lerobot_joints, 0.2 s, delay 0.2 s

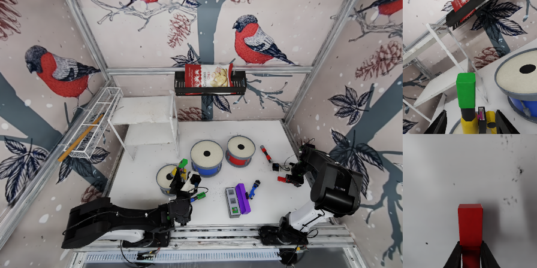R joints -25 94 57 -52 -4 -95, 252 -409 51, 3 7 -100, 94 -34 0, 21. L joints -75 64 14 50 -78 32, 215 137 218, 100 5 -1, 4 -84 -55, 52. Camera -124 59 879, 65 -1 -76, -1 -100 0
{"right_j1.pos": -24.9, "right_j2.pos": 94.2, "right_j3.pos": 57.3, "right_j4.pos": -52.2, "right_j5.pos": -4.2, "right_j6.pos": -95.4, "right_grip.pos": 23, "left_j1.pos": -75.3, "left_j2.pos": 64.3, "left_j3.pos": 14.1, "left_j4.pos": 49.7, "left_j5.pos": -77.7, "left_j6.pos": 32.2, "left_grip.pos": 55}

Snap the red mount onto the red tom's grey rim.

{"right_j1.pos": -17.9, "right_j2.pos": 85.1, "right_j3.pos": 56.3, "right_j4.pos": -54.5, "right_j5.pos": -4.7, "right_j6.pos": -97.0, "right_grip.pos": 0, "left_j1.pos": -76.9, "left_j2.pos": 55.0, "left_j3.pos": 27.7, "left_j4.pos": -2.4, "left_j5.pos": -71.3, "left_j6.pos": -0.5, "left_grip.pos": 55}
